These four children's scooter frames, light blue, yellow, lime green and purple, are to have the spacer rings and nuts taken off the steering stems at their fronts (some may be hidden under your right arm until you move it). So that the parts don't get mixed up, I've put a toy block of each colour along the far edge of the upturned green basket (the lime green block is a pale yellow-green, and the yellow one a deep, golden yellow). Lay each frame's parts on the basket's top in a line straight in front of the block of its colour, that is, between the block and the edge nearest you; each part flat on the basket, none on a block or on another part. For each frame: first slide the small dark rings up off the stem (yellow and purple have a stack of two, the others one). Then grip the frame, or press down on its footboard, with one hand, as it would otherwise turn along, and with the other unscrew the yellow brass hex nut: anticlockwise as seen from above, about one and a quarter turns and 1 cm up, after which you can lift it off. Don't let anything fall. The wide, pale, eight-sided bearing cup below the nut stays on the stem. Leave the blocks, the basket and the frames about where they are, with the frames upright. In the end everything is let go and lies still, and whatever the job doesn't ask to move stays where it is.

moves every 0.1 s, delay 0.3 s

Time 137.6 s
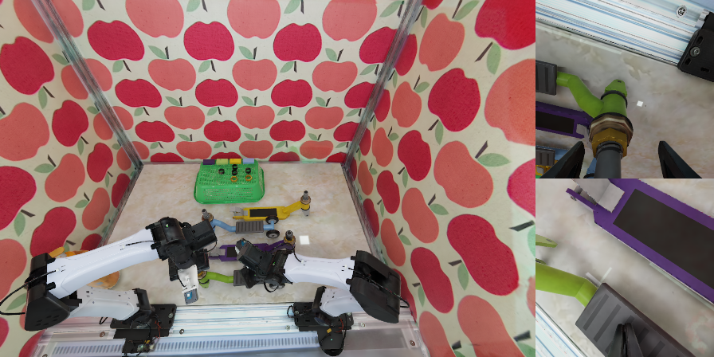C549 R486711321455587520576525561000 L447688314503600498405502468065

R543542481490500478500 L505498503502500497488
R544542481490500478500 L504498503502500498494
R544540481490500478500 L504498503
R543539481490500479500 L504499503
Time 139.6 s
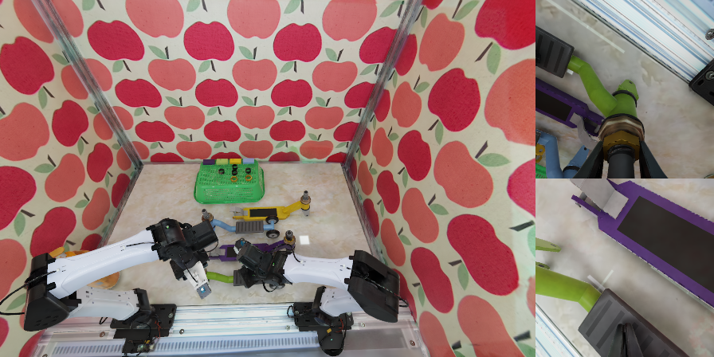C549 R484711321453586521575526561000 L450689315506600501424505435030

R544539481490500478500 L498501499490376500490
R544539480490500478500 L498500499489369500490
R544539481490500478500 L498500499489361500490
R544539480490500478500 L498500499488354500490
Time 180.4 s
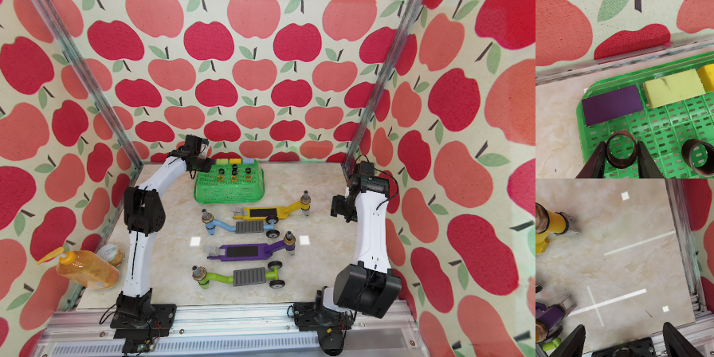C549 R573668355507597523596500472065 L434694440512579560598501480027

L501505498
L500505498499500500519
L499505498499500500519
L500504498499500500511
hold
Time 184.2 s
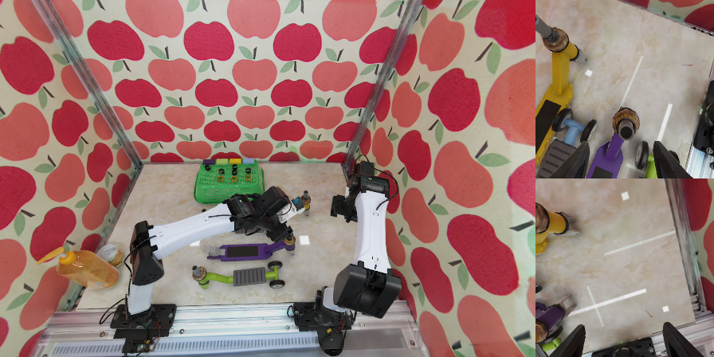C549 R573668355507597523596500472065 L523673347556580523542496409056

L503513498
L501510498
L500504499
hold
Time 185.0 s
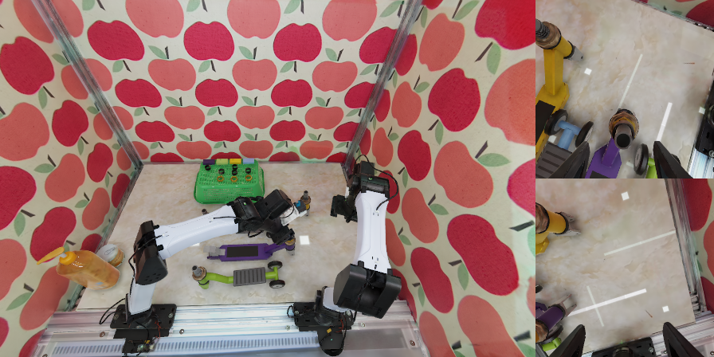C549 R573668355507597523596500472065 L525676346555581522542496409056

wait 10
L501506500
L502515500
L503521500
L503526499
L503523499
L504520499
L503516499
L503513500
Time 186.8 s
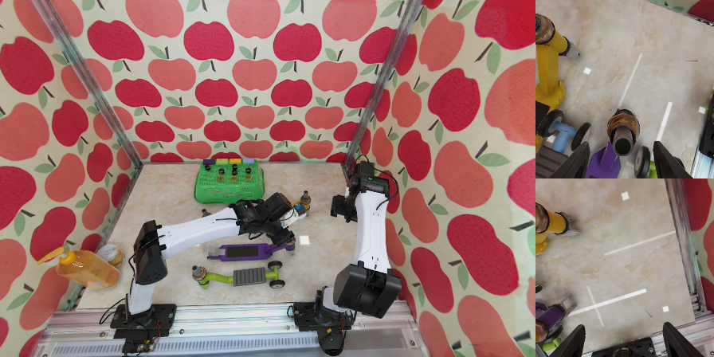C549 R573668355507597523596500472065 L525681346555581521542496409056

L502511500
L501511499
L499512499
L499513499
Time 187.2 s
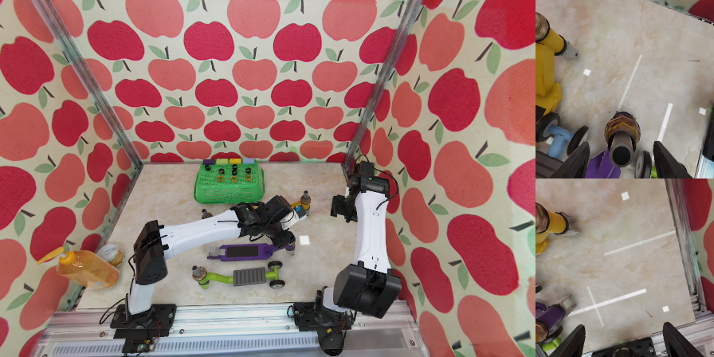C549 R573668355507597523596500472065 L526683346556580522541496409056

L499512499
L499512499
L499510499
L499507499
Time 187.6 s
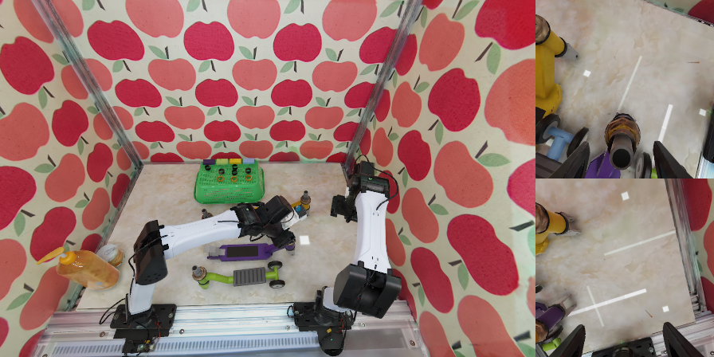C549 R573668355507597523596500472065 L526683346556580522541496409056

L500504500
hold
hold
hold
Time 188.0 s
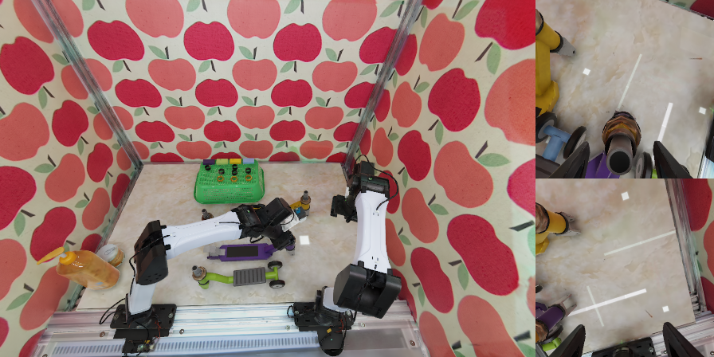C549 R573668355507597523596500472065 L526686346555581521541495409056

hold
L500500500501500501462
L500500500501500501462
L500500500501500500480
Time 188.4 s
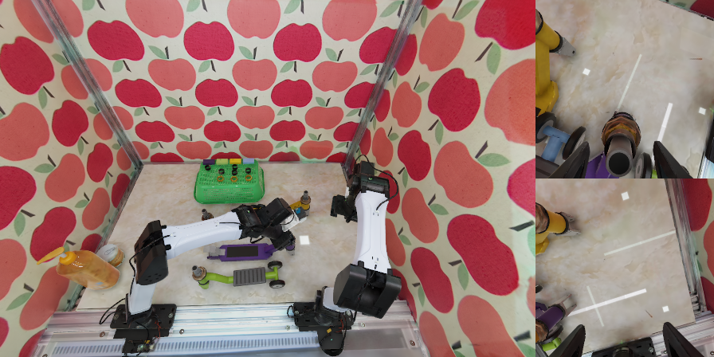C549 R573668355507597523596500472065 L526686346555581521541495409056

L500499500500500500492
L500500499500500500492
L500499499500500500492
hold
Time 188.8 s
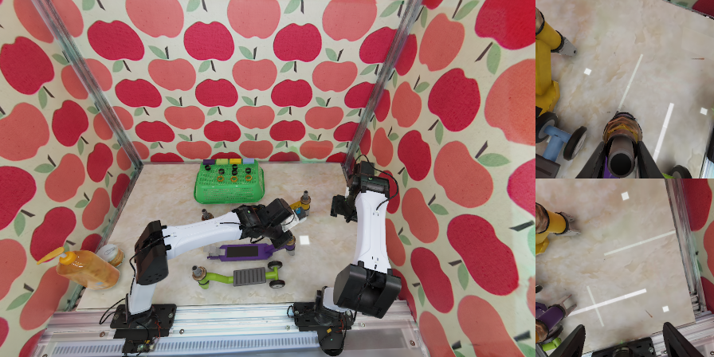C549 R573668355507597523596500472065 L526686346555581522542496409027

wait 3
L499491500
L497483500
L496474500
L496468500
L494463501
L492461500
L478464515499496501490
L462471529499491502490
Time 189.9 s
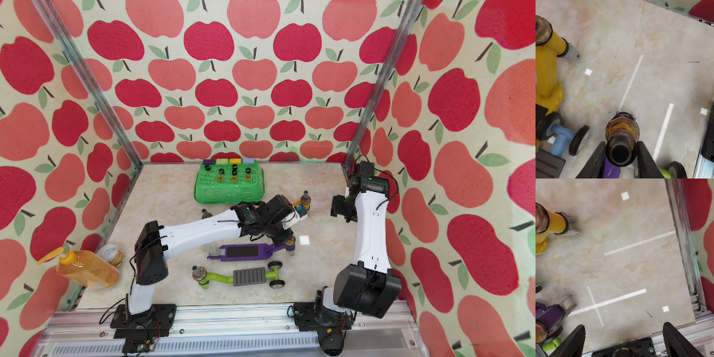C549 R573668355507597523596500472065 L526680346555581522542497409027

L443485546498486504490
L430486560498482503490
L424482563499480501490
L425480561500480500490
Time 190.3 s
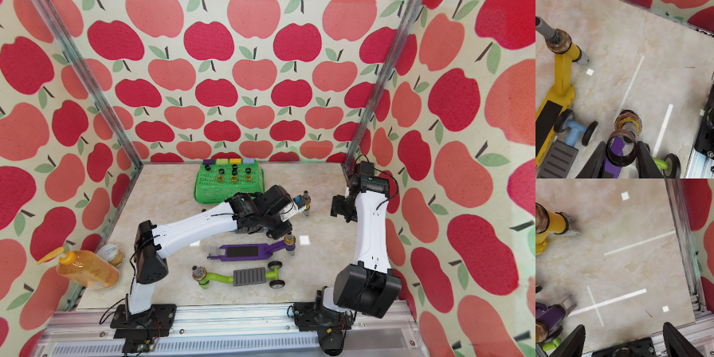C549 R573668355507597523596500472065 L522673350553581524546497411027

L428482558500481500490
L429486557500482501490
L429491557499482502490
L430492557500483502490
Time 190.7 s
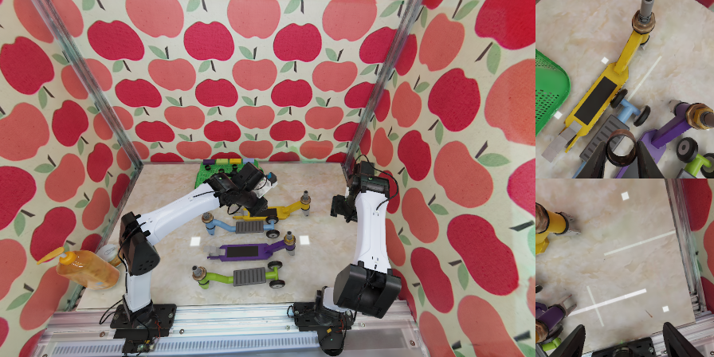C549 R573668355507597523596500472065 L500672372544583534565497424027

L433496558500483502490
L435505559499484502490
L435515558498484503490
L435518557498484503490
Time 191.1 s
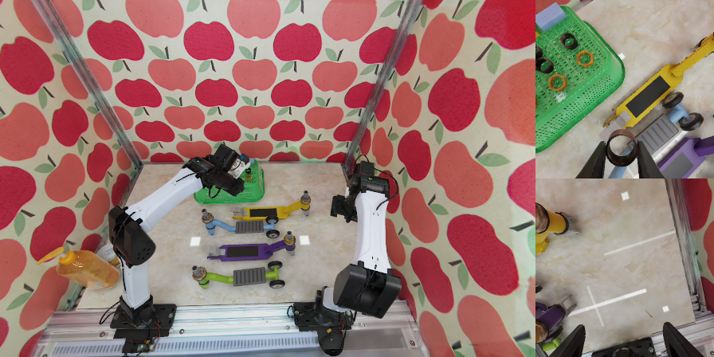C549 R573668355507597523596500472065 L477671392533584542581497441027

L436516557499484503490
L437513557499484503490
L444511549499485503490
L450511539499487503490
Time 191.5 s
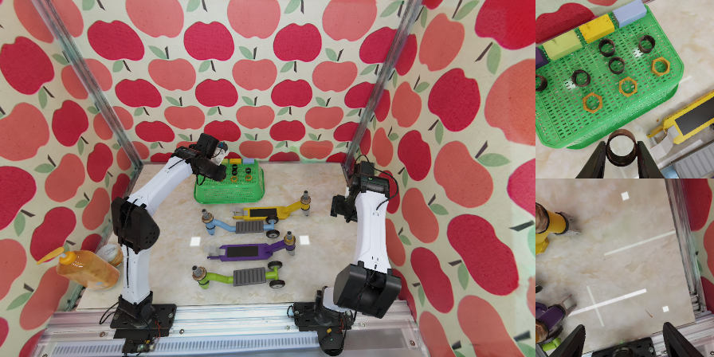C549 R573668355507597523596500472065 L456676411523586546591498459027

L464517522498491503490
L474520513498494502490
L484522505498496501490
L489524504
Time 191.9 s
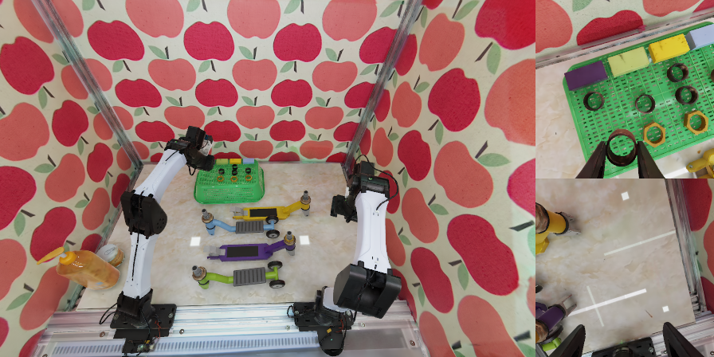C549 R573668355507597523596500472065 L439682428514586549596499474027

L491520504
L492508506504498500490
L492497509506498500490
L492493507506498500490
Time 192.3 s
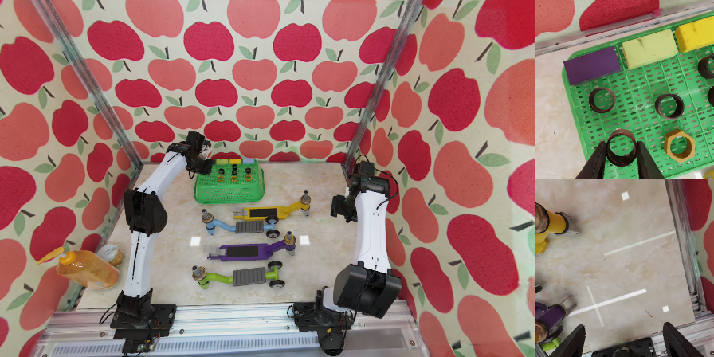C549 R573668355507597523596500472065 L436692428511589545597500476027

L491493504503498500490
L491493501
L490493500
L490493500
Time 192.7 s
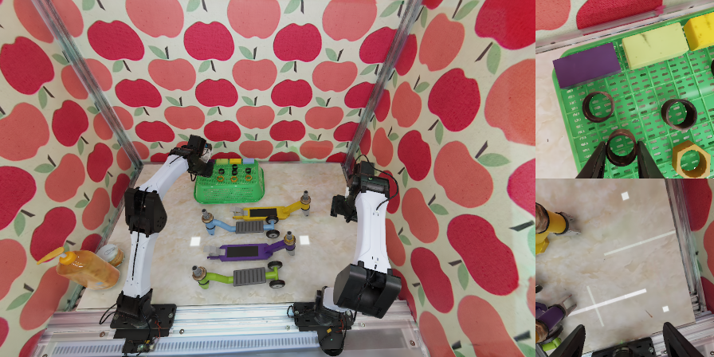C549 R573668355507597523596500472065 L437695430512588547597500476027

L490493500
L490493500
L491493500
L492494499
L495493499
L499494498
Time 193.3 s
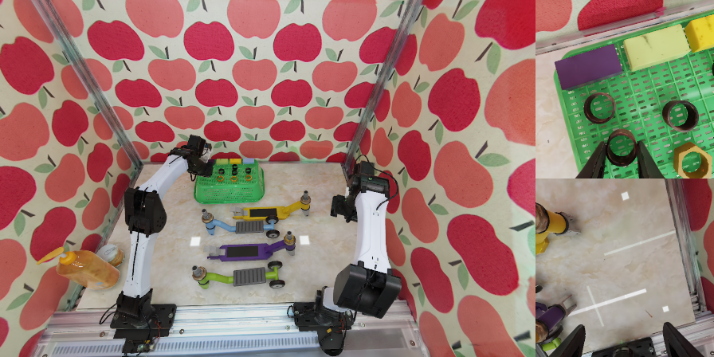C549 R573668355507597523596500472065 L436695430511587547597500477027

L501494498
L501494499
L501494499
L501495500
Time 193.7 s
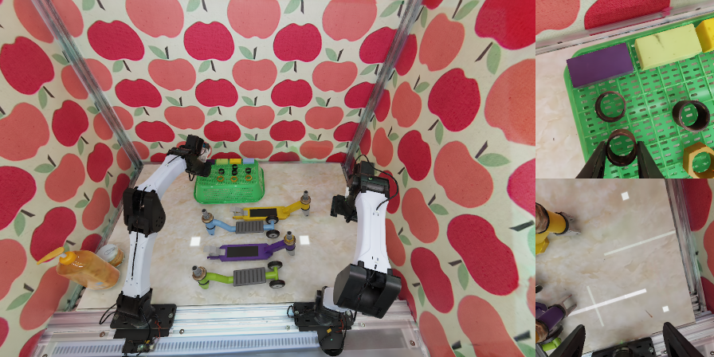C549 R573668355507597523596500472065 L434695431510587547598500478027

L502497500
L502498501
L502499501
L502499501
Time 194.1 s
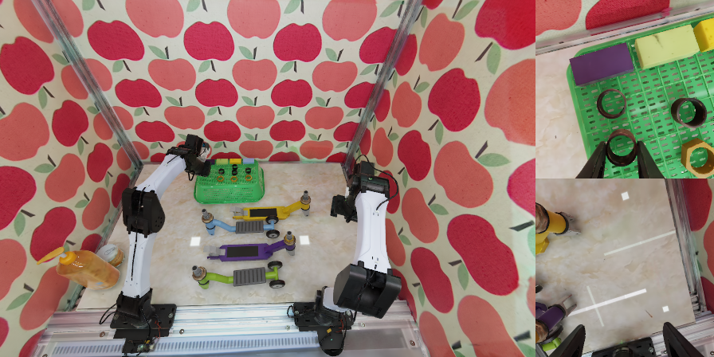C549 R573668355507597523596500472065 L434694430510587548598500478027

L502499501
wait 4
L501501502
L501502502
L502502502
L502502502
L501502502501500500509
L500502502
L500502502
L500502502
L500503502
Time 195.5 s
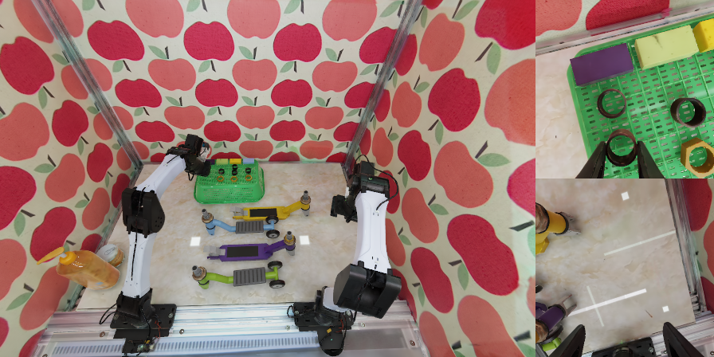C549 R573668355507597523596500472065 L434694430510587548598500478027

L500503501500500500519
L500503500500500500519
L500504499499500500511
L500504499
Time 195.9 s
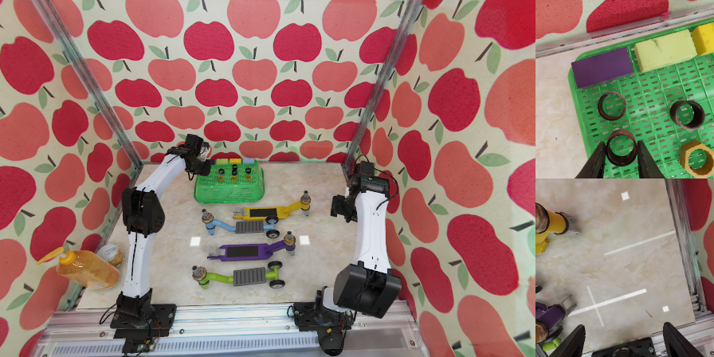C549 R573668355507597523596500472065 L434693431510587549598500478031

hold
hold
L499486498
L499471498
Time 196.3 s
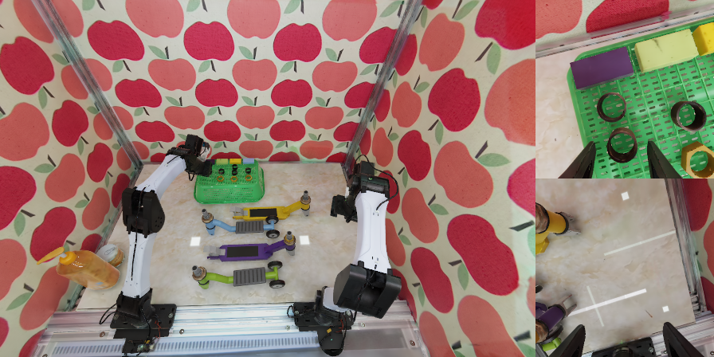C549 R573668355507597523596500472065 L434694431511587549598500478045

L503463491499501500500
L508468483497502499500
L513493465491504500495
L520498454490506499495
L530491440492509498491
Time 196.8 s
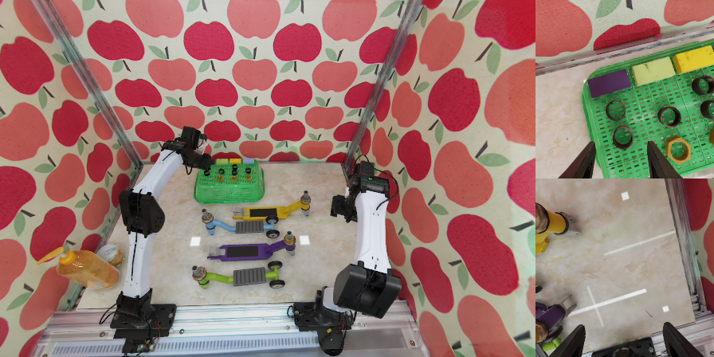C549 R573668355507597523596500472065 L434682432511584553598501478045

L538482433494511495494
L543479429495512493490
L546480429496512492493
L546490429495511492489
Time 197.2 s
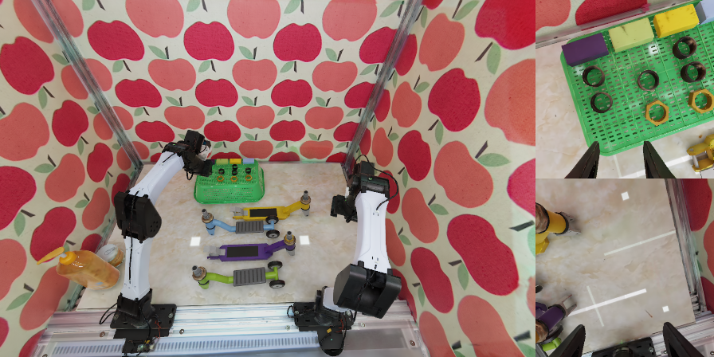C549 R573668355507597523596500472065 L440683417513589543596499473037

L546498428494511493493
L545507429493511493490
L544512430493511493493
L543517431493510492490
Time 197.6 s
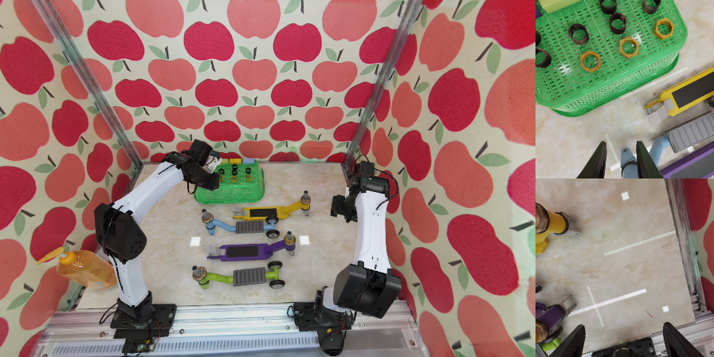C549 R573668355507597523596500472065 L454677393523590536591492460024

L543519433494510492494
R482500497499510501500 L543520434494509492494
R464500494498519503500 L543520436495509492500
R440500489496532504500 L536527449495507492493
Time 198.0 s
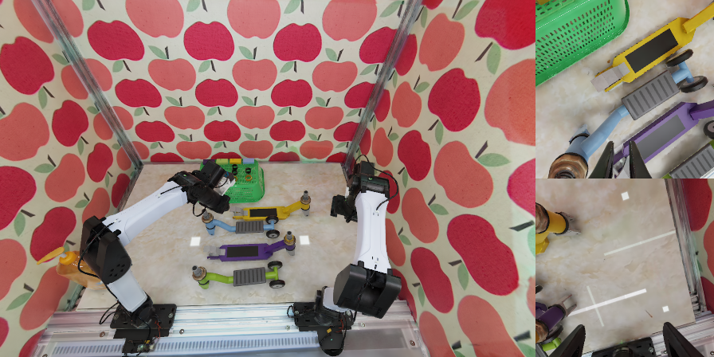C549 R573668355507597523596500472065 L468682369531591526585485449011

R430500482494544505500 L529533461496505493500
R426500478496554507500 L520540480497501494500
R428498479499561509500 L514543492499499495500
R439503483499560508500 L511544500500499496500
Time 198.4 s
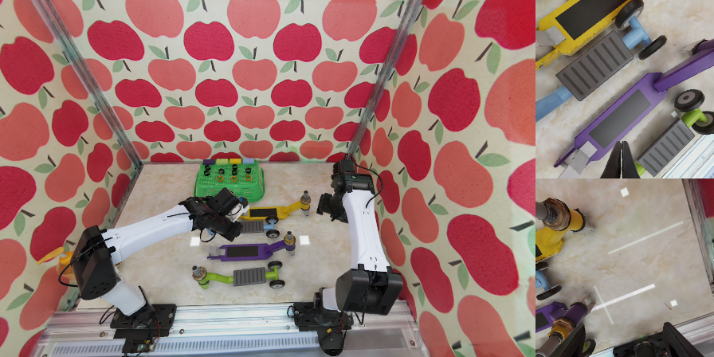C549 R558668355506598520592502461065 L480691348538591516577478440000

R446506486498557508500 L511548502501500497500
R465511491496543503500 L510541503
R481514495495530499500 L508532502
R491517497495518497500 L508521503
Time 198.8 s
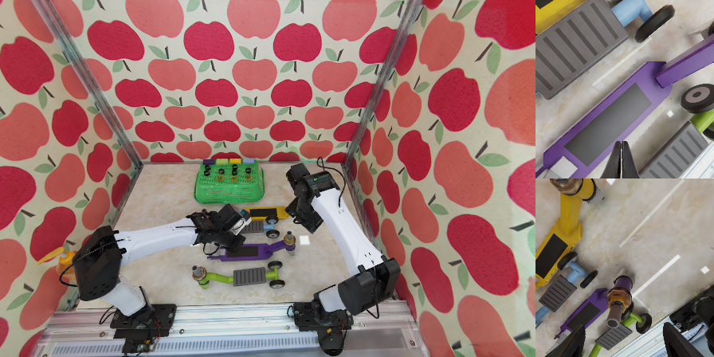C549 R533669348505599514567507426065 L482704344541590515577475441000

R494520496494510496500 L507517502
R497516496496505497500 L504516500
R499511497497503497500 L501515498
R500505498498502498500 L500512497
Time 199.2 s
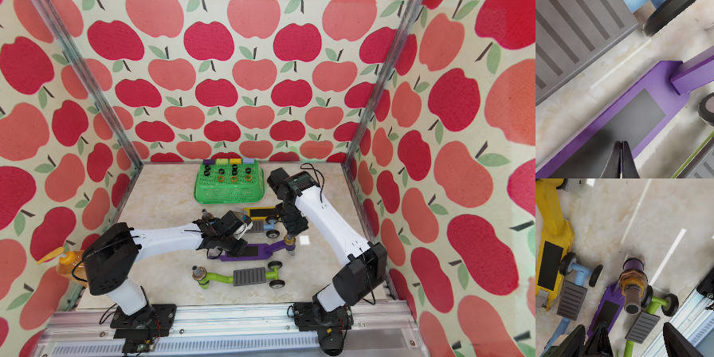C549 R525673347507599508543504410065 L483712345542589516577474441000

R501503497498501498500 L499512497498501502500
R501504497498500497500 L499512496498501502500
R501504497498500497500 L499512496497501502500
R501503497498500498500 L498511496497501502500
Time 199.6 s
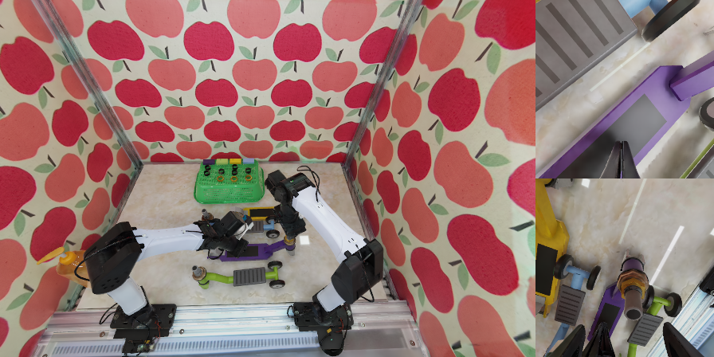C549 R525676347508599506540503409065 L484713345544588517576474441000

R503502497 L499507497
R503501497 L500502498
R503501497 L500502498
R503500498 L500502498
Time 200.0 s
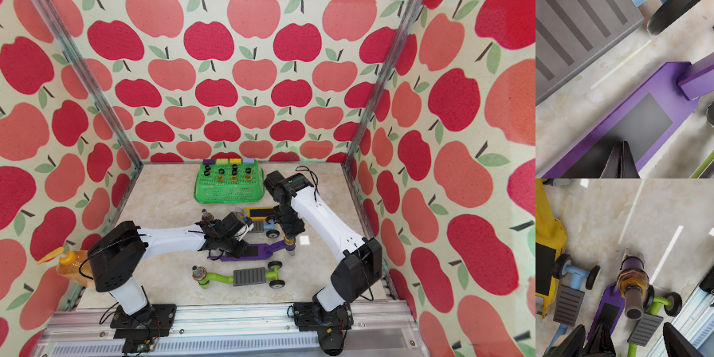C549 R524677347508599506540502409065 L484715345543589516577474441000

R502500499 L499502498
L499502498
L499502499
L499502499
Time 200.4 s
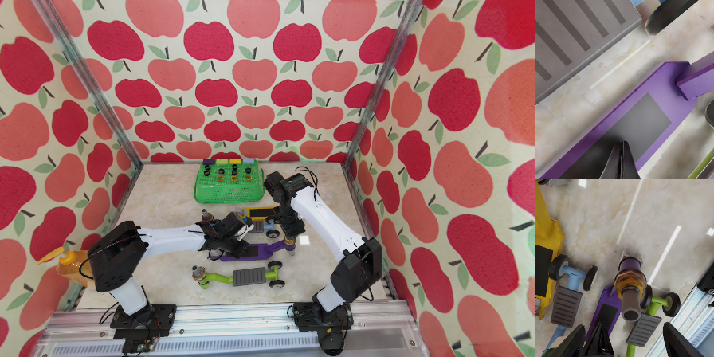C549 R524677346509599505540501408065 L484715345543589516576473441000

L498502499
L498502499
L499502499
L499502499
L499502499
L499502499
L499502499
R502509498498501499500 L495509497499500503500
R503517496497502498500 L492516495498500505500
R504525497496502498500 L488521493497499507500
R502526501498503499500 L483525491495499509500
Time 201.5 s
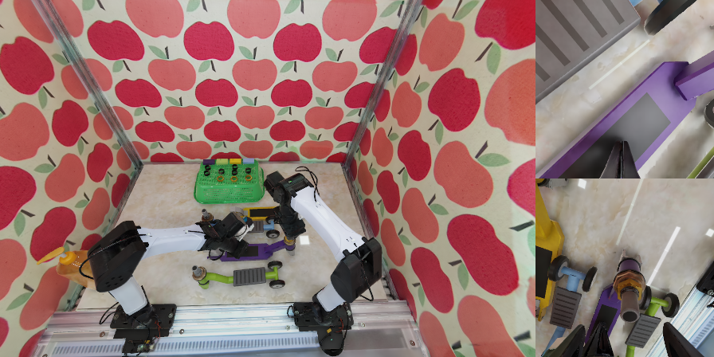C549 R525677346510599504540500408065 L484715345543589515576473441000

R500523505 L478529488494499512500
R499519507 L474534486493499514500
R498513508502502501500 L470538483492499516500
R498509508502502501500 L466542481491499518500
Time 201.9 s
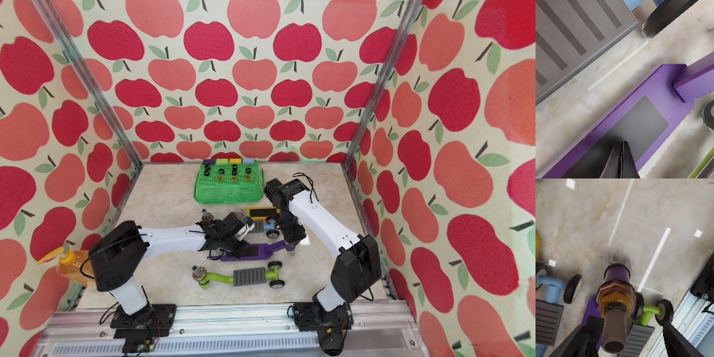C549 R527684343514599498540493408065 L485715345544588515576473441000

R498506507 L466542481491498518500
R499504505 L466542481491499518500
R500502505 L466541481491499518500
R500502504 L466541481491498518500
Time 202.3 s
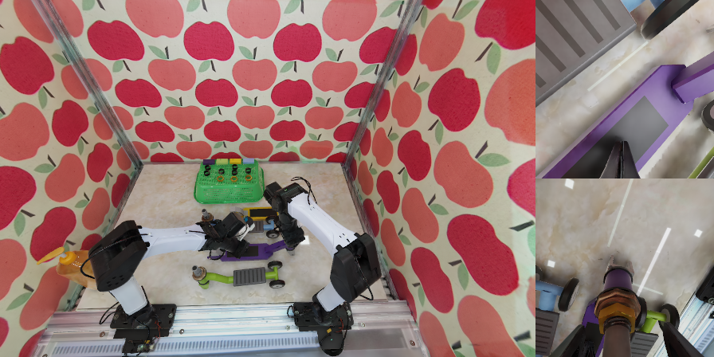C549 R526688343514599498539493408065 L485715345545588516575472440000

R500502504 L465541481491498518500
R500502504501501501488 L465541481491498518500
R500501503501501501488 L466541481491499518500
R500501502501501500493 L465541481490499518500
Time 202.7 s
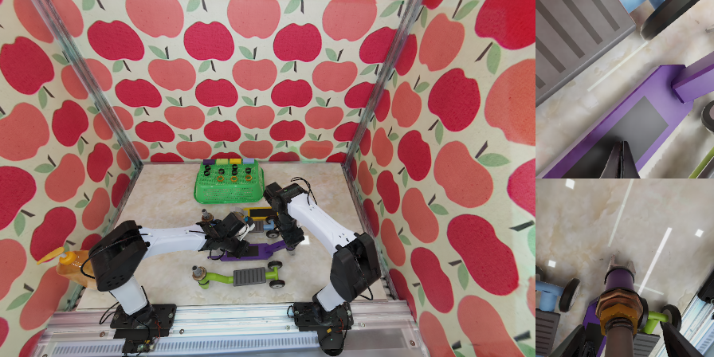C549 R526689344513599498539493408065 L486715345545588516575472440000

L465541481491498518500
L466541481491498518500
L465541481491498518500
L465541481491499518500
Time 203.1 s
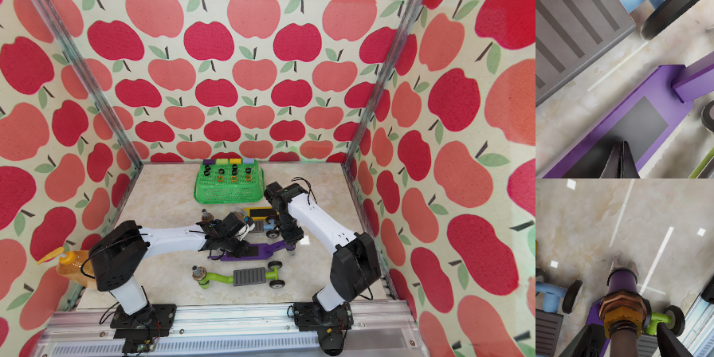C549 R526689344513599499538494408054 L486715345545588516575472440000

L465541481491499518500
L465541481491498518500
L465541481490498518500
L465541481491499518500
L465541481491499518500
L465541481491498518500
L465541480490498518500
R500500500500501500464 L465541481491499518500
R500501500500501500464 L465542480491499518500
R500501500500501500482 L465541481491498518500
R500501499500501500489 L465541481491498518500
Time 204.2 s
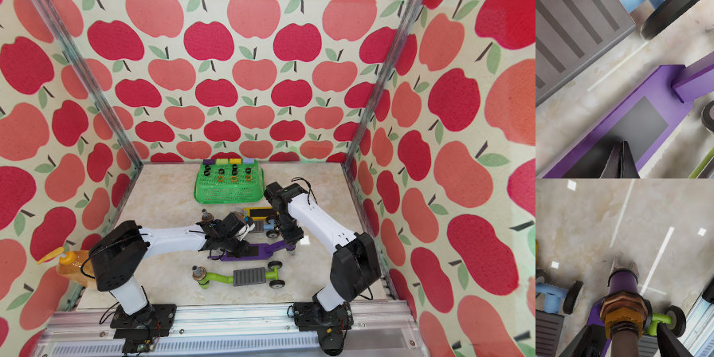C549 R526689345513599500538495408045 L486715345545588516575472440000

R500501499497479500489 L465541481491499518500
R501501499494458500489 L465541480490499518500
R501501500491430500490 L465541480491499518500
R500501499488409500490 L465541480490498518500
